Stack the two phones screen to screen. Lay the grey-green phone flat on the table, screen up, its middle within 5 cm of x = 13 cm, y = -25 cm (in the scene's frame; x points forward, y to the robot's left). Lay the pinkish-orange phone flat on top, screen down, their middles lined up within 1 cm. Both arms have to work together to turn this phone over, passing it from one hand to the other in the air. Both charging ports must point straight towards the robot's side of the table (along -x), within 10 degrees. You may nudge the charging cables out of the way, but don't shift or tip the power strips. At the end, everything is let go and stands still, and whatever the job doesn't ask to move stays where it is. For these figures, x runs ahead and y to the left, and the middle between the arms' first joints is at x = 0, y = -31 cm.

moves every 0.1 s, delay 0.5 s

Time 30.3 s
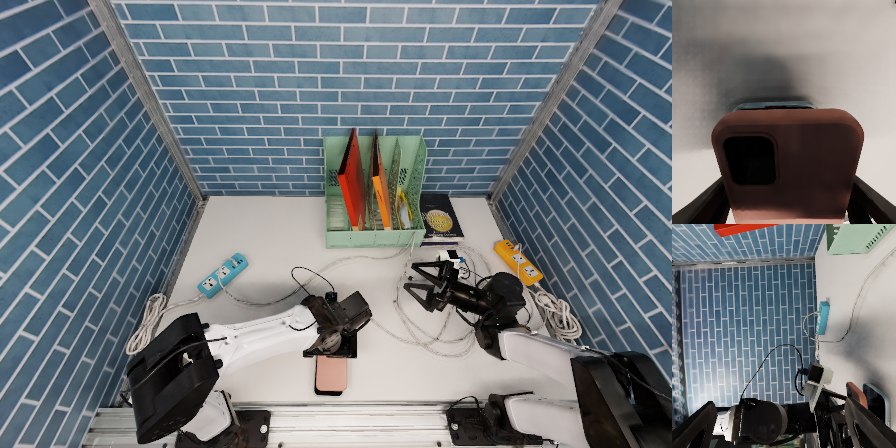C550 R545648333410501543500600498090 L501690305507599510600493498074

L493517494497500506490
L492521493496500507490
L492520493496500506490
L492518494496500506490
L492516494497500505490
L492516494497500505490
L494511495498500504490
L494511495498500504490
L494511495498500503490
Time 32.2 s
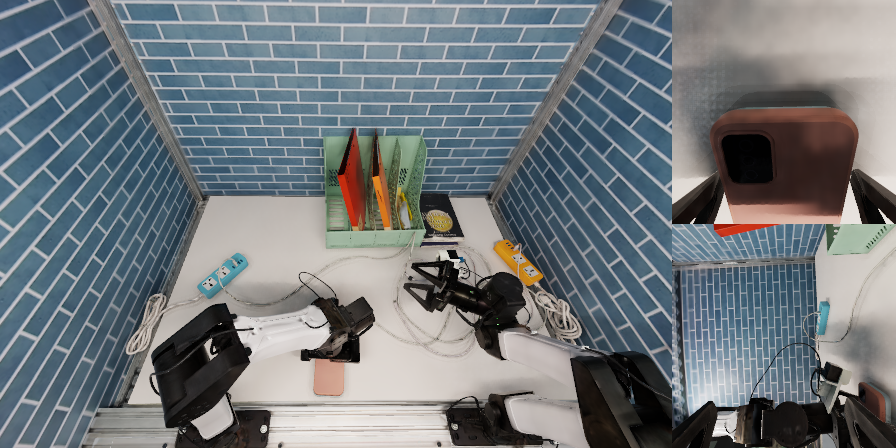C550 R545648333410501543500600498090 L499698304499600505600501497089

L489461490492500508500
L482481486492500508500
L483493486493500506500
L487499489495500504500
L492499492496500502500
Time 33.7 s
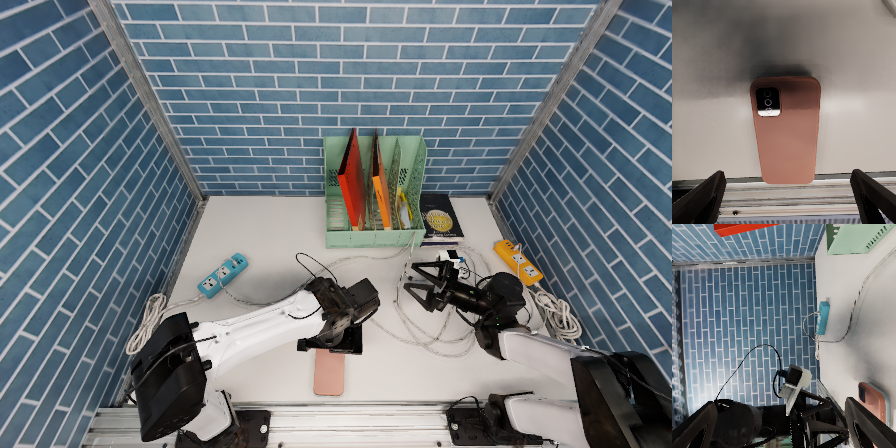C550 R545648333410501543500600498090 L499678303498600502600502496089

hold
hold
hold
hold
hold
hold
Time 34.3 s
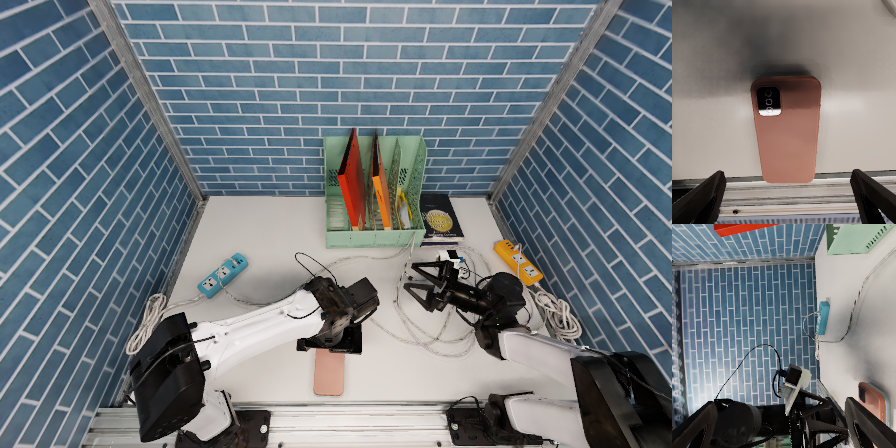C550 R545648333410501543500600498090 L499677303499600502600501497089

hold
hold
hold
hold
hold
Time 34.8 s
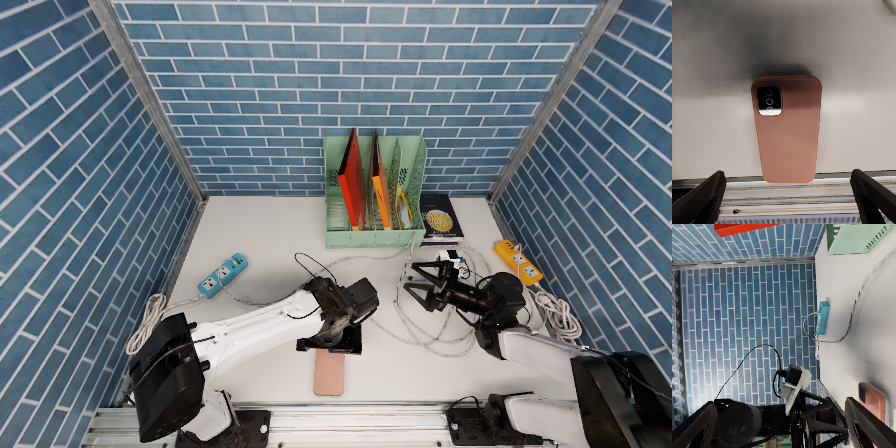C550 R545648333410501543500600498090 L499677303499600502600501497089

done
